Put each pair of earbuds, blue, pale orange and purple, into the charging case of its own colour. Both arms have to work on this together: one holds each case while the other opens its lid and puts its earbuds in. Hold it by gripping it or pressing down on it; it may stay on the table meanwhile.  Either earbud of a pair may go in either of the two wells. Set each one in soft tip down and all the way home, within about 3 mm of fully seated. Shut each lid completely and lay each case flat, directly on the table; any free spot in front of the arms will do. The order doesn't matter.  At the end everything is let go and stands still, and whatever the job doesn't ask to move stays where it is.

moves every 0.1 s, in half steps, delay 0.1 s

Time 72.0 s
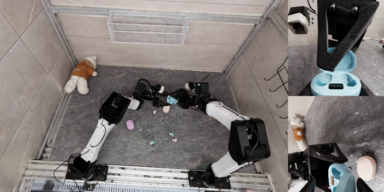C556 R547687375435559548558579481059 L546692373597495475475500403059

R498494504 L489508513490496505490
R506488500 L491508513490496505490
R514482495 L491508511490496505490
R525470475500500502500 L494506506492498502490
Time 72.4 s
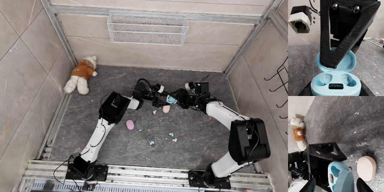C556 R547686375435559549558579481059 L545692374597496476476499403059

R533460452496500502500 L498506502494498502490
R525466414478506505469 L500508504492496498490
R512480387462510506469 L501514510490494497490
R496508364440518507484 L501512510492494494490
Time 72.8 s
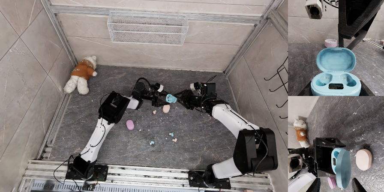C556 R552680368437559550556580478037 L544692375597496477477495403059

R490532356424524506500 L500516508494496494490
R487560369410534501500 L500508508
R489576382402544497500 L500496508504496496490
R493590402397552488500 L500492508508496496490
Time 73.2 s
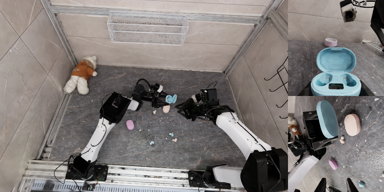C556 R550681350439570537550570449029 L544695375597494478478489403059

R495594414397558482500 L500492506508496496490
R501592418400562474500 L500494506506498496490
R508576421408564467500 L500496504506498498490
R514564431426556466500
